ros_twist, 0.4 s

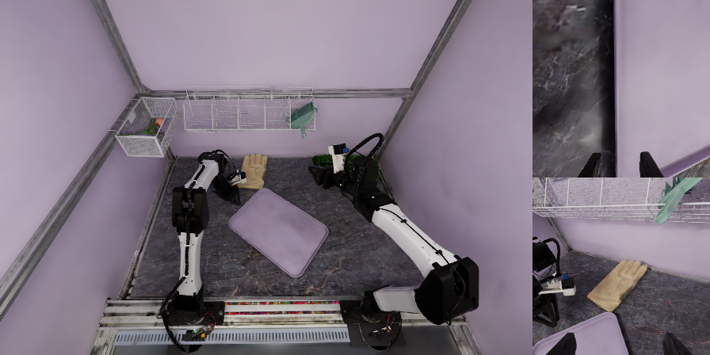R 409 -130 300, 77 58 -26, 52 -82 -25, 61. L 418 191 59, -17 -42 -89, -56 -70 44, 26. Camera -121 64 888, 64 -1 -77, -1 -100 0

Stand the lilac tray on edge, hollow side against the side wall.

right_twist: {linear: {x: 0.000, y: 0.000, z: 0.000}, angular: {x: 0.00, y: 0.00, z: 0.00}}
right_gripper: {position: 0.060}
left_twist: {linear: {x: -0.016, y: -0.014, z: -0.047}, angular: {x: 0.09, y: 0.12, z: -0.05}}
left_gripper: {position: 0.025}
